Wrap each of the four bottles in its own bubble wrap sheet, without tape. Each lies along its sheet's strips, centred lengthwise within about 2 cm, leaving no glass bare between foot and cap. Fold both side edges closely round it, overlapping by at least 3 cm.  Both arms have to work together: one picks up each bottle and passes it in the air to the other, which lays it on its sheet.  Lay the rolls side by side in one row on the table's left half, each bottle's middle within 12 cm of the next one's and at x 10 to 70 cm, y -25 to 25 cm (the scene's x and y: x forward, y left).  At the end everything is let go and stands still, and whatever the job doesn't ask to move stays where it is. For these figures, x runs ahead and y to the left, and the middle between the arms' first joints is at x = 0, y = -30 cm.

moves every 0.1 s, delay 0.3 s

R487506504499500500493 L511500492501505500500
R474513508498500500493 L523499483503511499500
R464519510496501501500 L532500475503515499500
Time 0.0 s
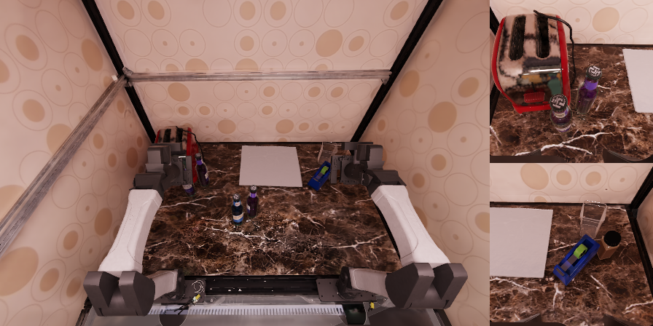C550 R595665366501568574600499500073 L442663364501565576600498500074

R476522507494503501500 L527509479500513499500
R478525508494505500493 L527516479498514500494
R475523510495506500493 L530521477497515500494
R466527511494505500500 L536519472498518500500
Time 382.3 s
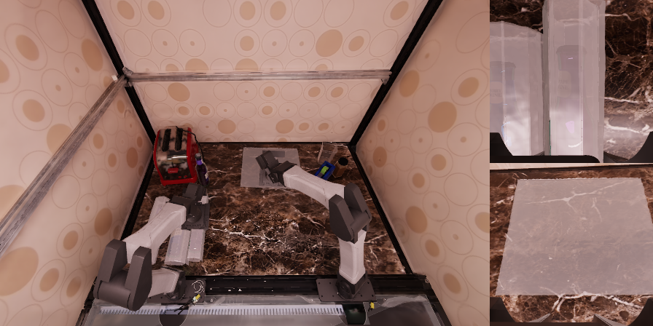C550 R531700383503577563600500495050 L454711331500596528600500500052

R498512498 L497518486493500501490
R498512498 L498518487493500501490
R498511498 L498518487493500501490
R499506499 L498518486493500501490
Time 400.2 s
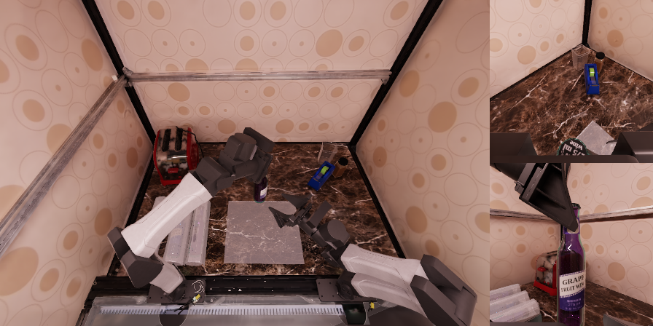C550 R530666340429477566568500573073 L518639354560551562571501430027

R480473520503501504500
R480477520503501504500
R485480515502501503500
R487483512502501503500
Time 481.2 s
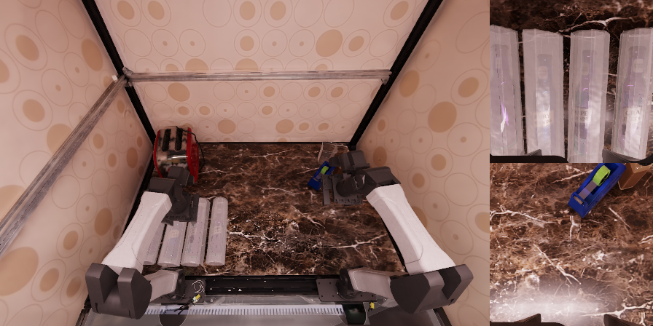C550 R584671339500591541600500500074 L445683325495598520600505502073

L509487505506502494500
L509487505506501494500
L510487505506501494500
L509489504505501495500
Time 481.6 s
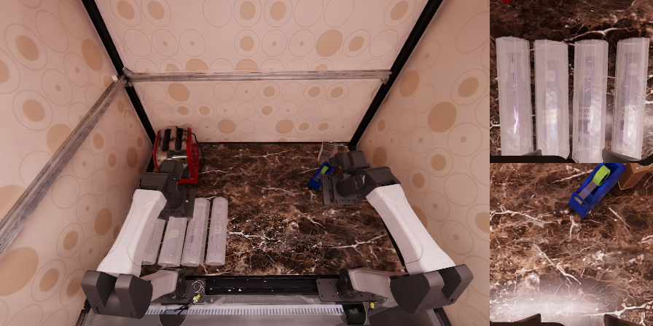C550 R584671339500591541600500500074 L443677326495597524600505501073

L507492502504501496500
L504496501502500498500
L502498501
hold
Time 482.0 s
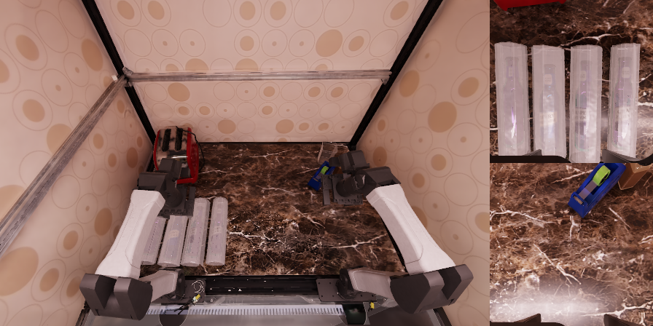C550 R584671339500591541600500500074 L445675327498596527600502500073

hold
hold
hold
hold
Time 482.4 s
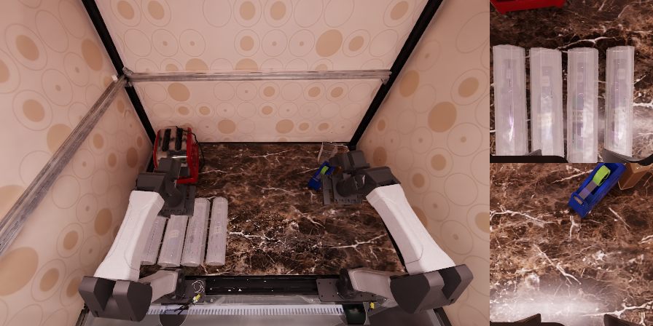C550 R584671339500591541600500500074 L445674328500596529600500500073

hold
hold
hold
hold
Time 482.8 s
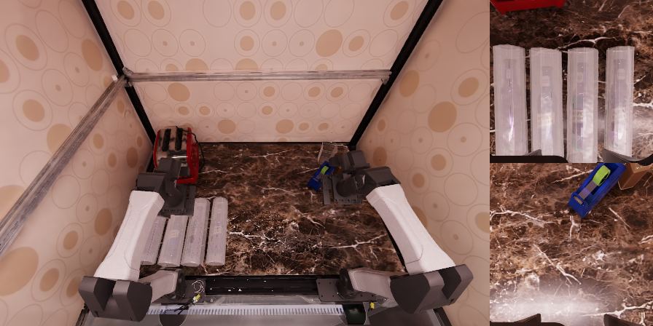C550 R584671339500591541600500500074 L445674328500596529600500500073

hold
hold
hold
hold
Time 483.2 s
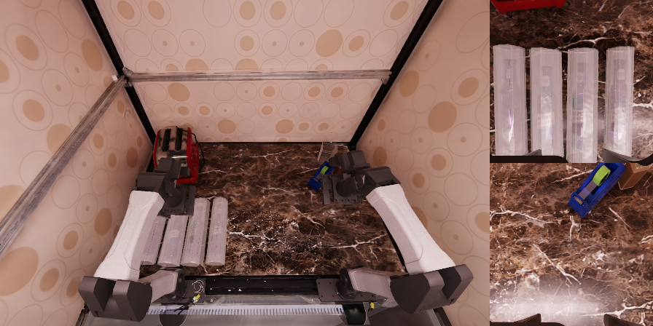C550 R584671339500591541600500500074 L445674328500596529600500501073

hold
hold
hold
hold
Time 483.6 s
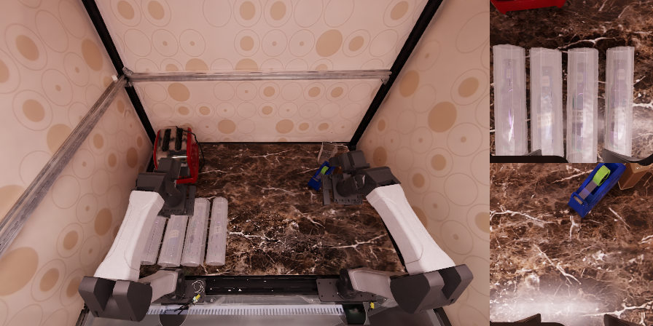C550 R584671339500591541600500500074 L445674328500596529600500501073

hold
hold
hold
hold
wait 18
done
